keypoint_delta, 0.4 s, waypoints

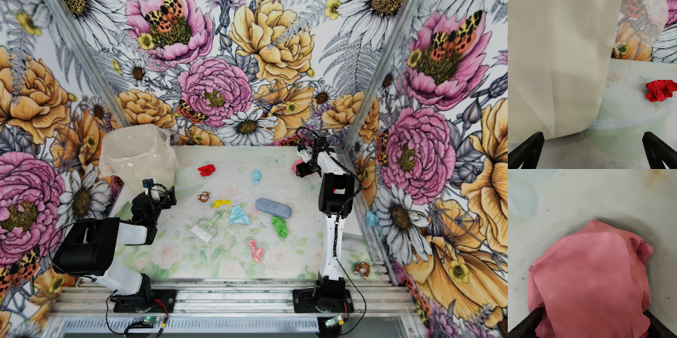R 255 863 703, -18 90 38, 89 -1 45, 79. L -399 775 528, -8 26 96, 100 -4 9, 94. Camera 878, 0 77 64, 100 0 0

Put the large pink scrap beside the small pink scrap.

R501499500537499517462500480 L500500500
